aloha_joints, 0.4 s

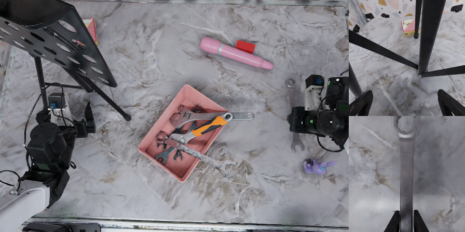R joints -7 94 56 -35 -8 -3, 338 -327 49, 32 9 -94, -4 -99 -11, 18. L joints -6 82 16 38 -11 1, 352 301 66, 89 11 -45, 7 -99 -11, 93. Camera 149 0 755, 26 2 -97, 3 -100 -1
[-0.111, 1.430, 0.279, 0.667, -0.196, 0.015, 1.00, -0.129, 1.636, 0.981, -0.616, -0.132, -0.052, 0.19]

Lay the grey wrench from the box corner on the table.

[-0.111, 1.430, 0.279, 0.667, -0.196, 0.015, 1.00, -0.140, 1.717, 0.912, -0.366, -0.156, -0.074, 0.00]
